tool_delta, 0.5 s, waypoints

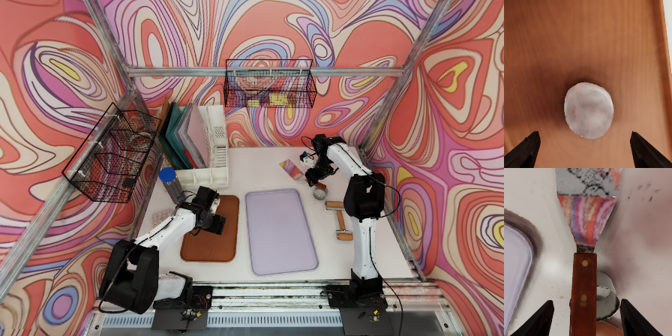R 292 794 582, 0 100 4, 82 -2 57, 64. L -171 820 382, 8 95 29, 96 0 -28, 84. Camera 870, 0 77 64, 100 1 0

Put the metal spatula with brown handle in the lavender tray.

R512498530498504500501 L480461431506499482501
